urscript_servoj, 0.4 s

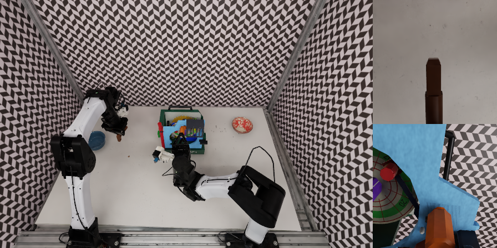R joints 56 99 44 56 56 -97, 351 -34 218, 100 -1 -1, 1 12 99, 35. L joints -4 126 124 -85 5 7, 433 258 144, 4 -9 -100, -20 -98 8, 9. Camera -109 -52 870, 64 0 -77, 0 -100 0
servoj([0.9778, 1.7279, 0.7742, 0.9696, 0.9854, -1.6961]) # right
rq_move(160) # right
servoj([-0.0716, 2.1949, 2.1678, -1.4860, 0.0923, 0.1190]) # left
rq_move(230) # left

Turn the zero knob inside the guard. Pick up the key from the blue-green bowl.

servoj([1.1821, 1.6123, 0.6414, 0.9904, 1.2532, -1.6991]) # right
rq_move(157) # right
servoj([-0.0640, 2.0366, 1.9490, -1.3327, 0.3813, -0.0192]) # left
rq_move(255) # left
